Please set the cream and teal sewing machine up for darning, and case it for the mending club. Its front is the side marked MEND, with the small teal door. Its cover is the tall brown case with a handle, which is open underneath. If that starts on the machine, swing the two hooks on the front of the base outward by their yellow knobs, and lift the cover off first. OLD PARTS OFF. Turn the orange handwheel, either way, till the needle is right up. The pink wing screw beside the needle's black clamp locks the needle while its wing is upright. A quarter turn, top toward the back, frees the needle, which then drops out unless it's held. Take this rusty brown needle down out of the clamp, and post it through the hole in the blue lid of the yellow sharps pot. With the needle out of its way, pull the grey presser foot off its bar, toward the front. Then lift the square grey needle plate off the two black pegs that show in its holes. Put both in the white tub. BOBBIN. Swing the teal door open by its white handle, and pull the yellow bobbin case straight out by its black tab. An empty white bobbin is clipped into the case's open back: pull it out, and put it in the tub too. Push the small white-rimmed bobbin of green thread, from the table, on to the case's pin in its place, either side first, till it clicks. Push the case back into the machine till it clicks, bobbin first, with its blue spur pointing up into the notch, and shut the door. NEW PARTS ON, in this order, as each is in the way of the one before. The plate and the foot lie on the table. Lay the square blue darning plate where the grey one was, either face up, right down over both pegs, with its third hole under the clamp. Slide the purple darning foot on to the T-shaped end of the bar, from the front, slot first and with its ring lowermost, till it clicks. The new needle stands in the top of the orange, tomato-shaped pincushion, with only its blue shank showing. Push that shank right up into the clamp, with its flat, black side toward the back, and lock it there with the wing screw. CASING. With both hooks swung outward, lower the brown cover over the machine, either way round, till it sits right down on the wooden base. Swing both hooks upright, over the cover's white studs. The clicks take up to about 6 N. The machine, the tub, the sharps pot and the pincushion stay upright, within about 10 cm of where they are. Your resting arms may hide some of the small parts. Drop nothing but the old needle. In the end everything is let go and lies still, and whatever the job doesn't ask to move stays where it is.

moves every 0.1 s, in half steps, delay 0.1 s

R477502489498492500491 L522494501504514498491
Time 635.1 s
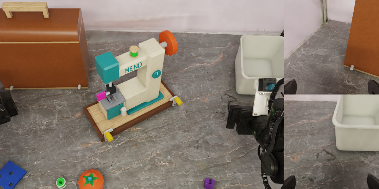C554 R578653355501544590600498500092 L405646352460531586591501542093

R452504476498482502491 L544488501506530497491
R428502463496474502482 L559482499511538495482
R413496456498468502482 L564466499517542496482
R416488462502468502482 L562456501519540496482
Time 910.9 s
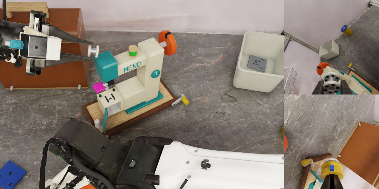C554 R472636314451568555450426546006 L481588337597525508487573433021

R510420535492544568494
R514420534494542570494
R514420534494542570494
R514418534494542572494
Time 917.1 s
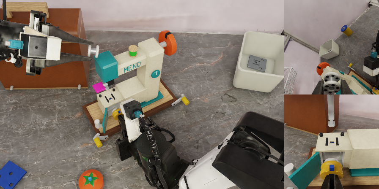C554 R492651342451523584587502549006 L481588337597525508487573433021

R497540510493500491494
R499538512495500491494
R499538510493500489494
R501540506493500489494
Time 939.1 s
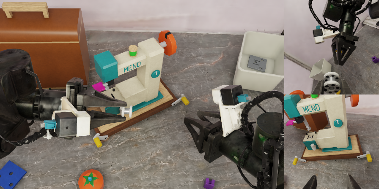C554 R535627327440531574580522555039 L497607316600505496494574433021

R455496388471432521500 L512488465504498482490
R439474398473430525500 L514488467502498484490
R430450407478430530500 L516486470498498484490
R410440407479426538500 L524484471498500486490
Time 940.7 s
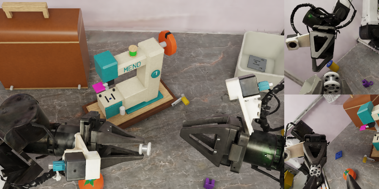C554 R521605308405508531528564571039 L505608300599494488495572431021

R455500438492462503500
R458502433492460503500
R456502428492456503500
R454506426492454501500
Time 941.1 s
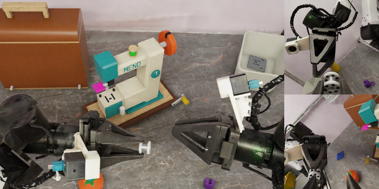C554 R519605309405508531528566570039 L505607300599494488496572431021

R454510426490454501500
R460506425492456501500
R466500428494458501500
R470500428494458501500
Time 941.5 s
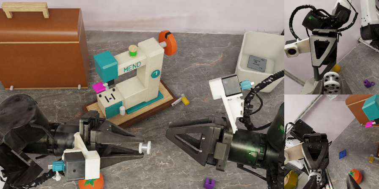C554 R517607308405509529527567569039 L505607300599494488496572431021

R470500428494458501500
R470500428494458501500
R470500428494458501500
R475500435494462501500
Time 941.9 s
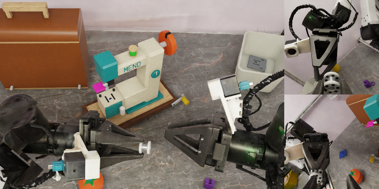C554 R515607306404509525525568570039 L505607300599494488496572431021

R482500444494466501500
R489500454496472502500
R492500463496476502500
R493500471498482502500
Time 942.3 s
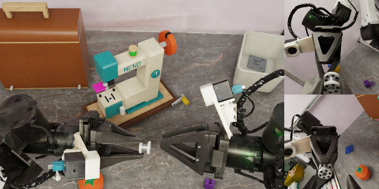C554 R514607302402509517519569570039 L505607300599494488496572431021

R495500477500486502500
R498500486500490500500
R499500492
hold
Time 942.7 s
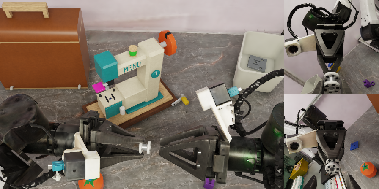C554 R513606299401509511514570570039 L505607300599494488496572431021

hold
R502502504
R502502504
R502500504
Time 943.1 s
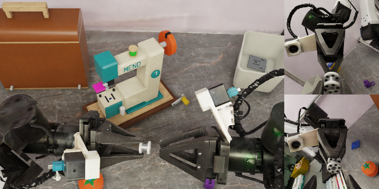C554 R513607299401509511514569571039 L505607300599494488496572431021

hold
hold
R493502509500506498500
R486506514500510496500
R486506516500510496500
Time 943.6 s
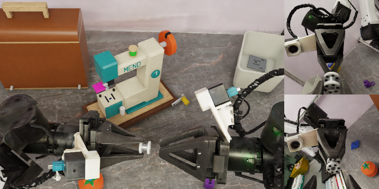C554 R512607300401510512515569571039 L505607300599494488496572431021

R484502514502508496500
R484498512504506498500
R483496510504506500500
R483498506504504500500
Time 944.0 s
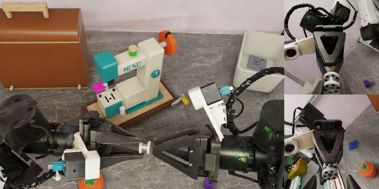C554 R509608300402512513518569570039 L505607300599494488496572431021

R483496506504502502500
R481494504
R485492504504502502500
R490488503
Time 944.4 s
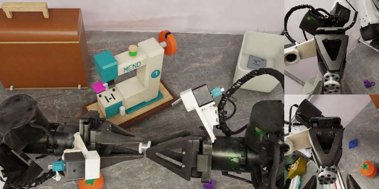C554 R507610300402513512518570570039 L505607300599494488496572431021

R495486505504504504500
R497488506504504504500
R497488506
R497488506
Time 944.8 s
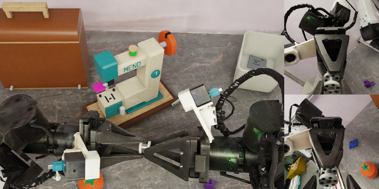C554 R507609300402513512518569570039 L505607300599494488496572431021

R498490504
R498492502
R498496502
hold
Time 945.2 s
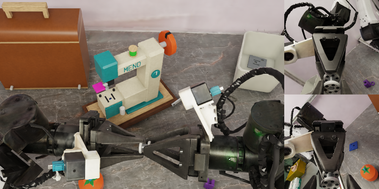C554 R507608301402511514518569571039 L505607300599494488496572431021

hold
hold
hold
R500502498500498500491
R500502498500500500491
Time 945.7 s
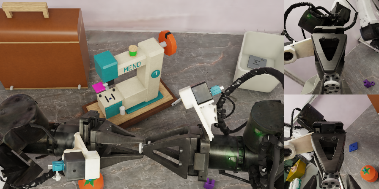C554 R507608301402511514518569571036 L505607300599494488496572431021

R500502498500500500482
R500502498500500500482
R502502500500500500484
R502502500500500500488
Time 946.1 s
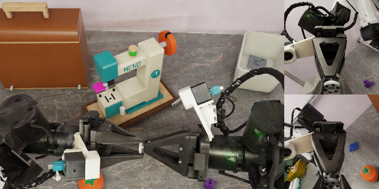C554 R506608301402511514517569571021 L505607300599494488496572431021

R502502500500500500491
R500502500500500500491
hold
hold
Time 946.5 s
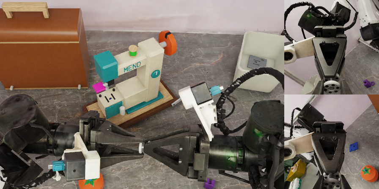C554 R506608301402511514517569571021 L505607300599494488496572431021

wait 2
L500500500500500500519
L500500500500500500519
L500500500500500500514
R502504500
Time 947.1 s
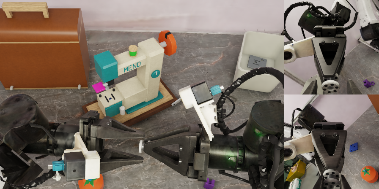C554 R506607301401510514517568571021 L505607300599494488496572431039

R502506500
R502506498
R500506498 L480500498500502500500
R500506498 L458502495502504500500
R500504500 L447508506496500502500
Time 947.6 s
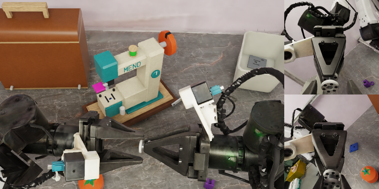C554 R506607301401511514517568571021 L501608301599495489496571430039

L448512516492494501500
L461530526479488506540
L468546531469482510540
R504514515495512493490 L474556535460478511524
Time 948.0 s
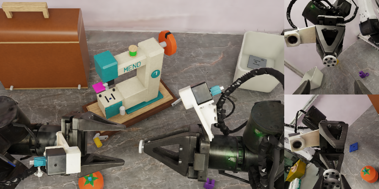C554 R506607301401511514517568571021 L495612304600497494498566425078

R510526531493524487490 L475564539454474515500
R519540546492536481490 L475568543452470515500
R524544553495544477490 L475570545450468516500
R535546561499548476490 L473570545450468516500
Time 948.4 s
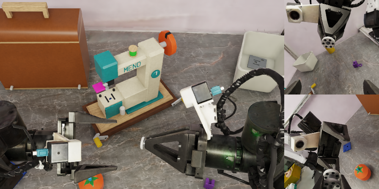C554 R508612306405518525530569565021 L491621308600504507505548413081

R542546567503548476490 L473570545450468516500
R550546572505548474490 L473568545450466516500
R557546579505548472490 L475568543450466516500
R545532562505536478490 L480552532462474514500
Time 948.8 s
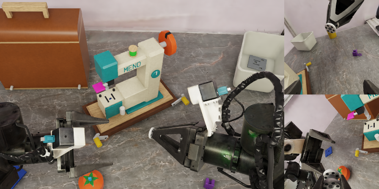C554 R514618315415527545551564557021 L488630314597514520515529405081

R545530560505536478490 L478550534462474514500
R548524558507538479490 L475548537462472516500
R555520561509546477490 L473546543458466515500
R560516559509550477490 L472540547458464517500
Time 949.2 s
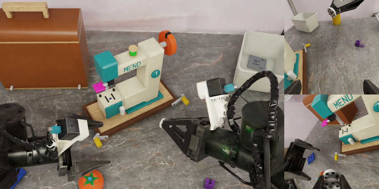C554 R520623322427535559566558547021 L485638317592527528526511404081

R560508551511552477490 L472530551460462517500
R561502543511554477490 L470524553462462518500
R557494529511550479490 L468518551464460518500
R556488521510546481490 L466516546464458518500
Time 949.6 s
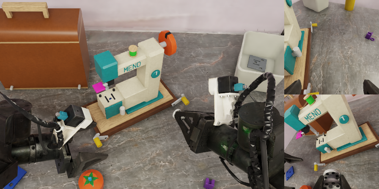C554 R528626329449539576583547531021 L481644323582543537544493410081

R560480521506540483490 L463510544466456518500
R562480521504536484490 L463502542468456518500
R570476534500532484490 L463496538472458517500
R577466547498530482490 L466492532476460515500
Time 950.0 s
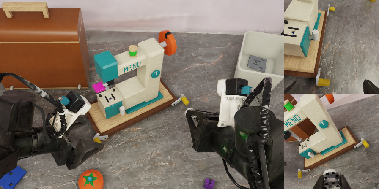C554 R537626331465544583590540517021 L475645328569557544562484423081

R576464553498528482490 L471492527480464512500
R568468556496520481490 L473488523483466510500
R564476558492516483490 L475484523487466511500
R563474562490512483490 L475478525489466509500
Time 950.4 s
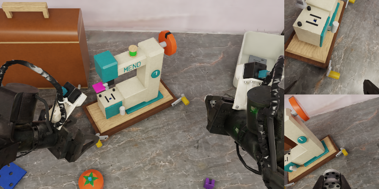C554 R548623340479548585594534504021 L472646330559566547573481434081

R557468563492508485490 L475476525491466507500
R553466563493506487490 L473476523491466507500
R553468563491504487490 L473476521491466507500
R535474542495502489490 L482476518496474504500
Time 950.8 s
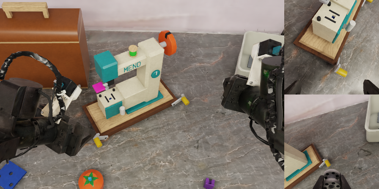C554 R559621350490554583596527494021 L468645332548572550583481448081

R537474545495502491490 L482476518496472504500
R541476549493502491490 L480476516496470502500
R553474565491504489490 L480474518496468504500
R543476549495504491490 L484474516500474502500
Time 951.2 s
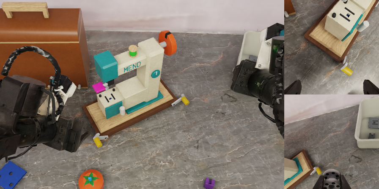C554 R566619359496558581597523489021 L465645332539576552590481460081

R539478547495502491490 L482476514500472502500
R543480549493504491490 L480478512498470502500
R555478565493506489490 L479476512496466502500
R545482550495504491490 L484474514500472500500
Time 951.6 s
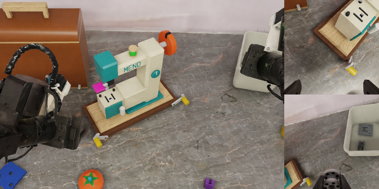C554 R575617368502562579597518484021 L462645332530579554595481474081

R543486545495504489490 L483478510500472500500
R547488550493504489490 L479484506498470502500
R557488565491506489490 L477484503496466502500
R547490550493506491490 L483480508498472502500
